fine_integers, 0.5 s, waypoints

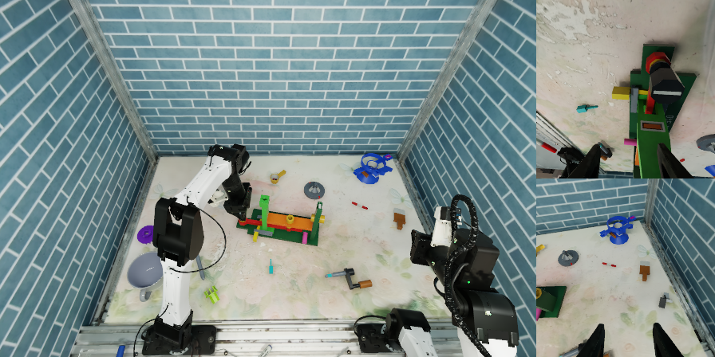R 188 -342 292, 84 -17 -52, -20 -98 1, 42. L 355 130 144, -14 -24 -96, 98 -19 -9, 51. Camera -126 62 903, 64 -1 -77, -1 -100 1
18830,-34201,29157,26400,-2603,14812,4171,35489,13015,14448,23161,19408,-3972,5123

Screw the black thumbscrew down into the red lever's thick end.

18844,-34202,29173,26386,-2603,14840,4238,39139,14528,11621,22947,21377,65,4998
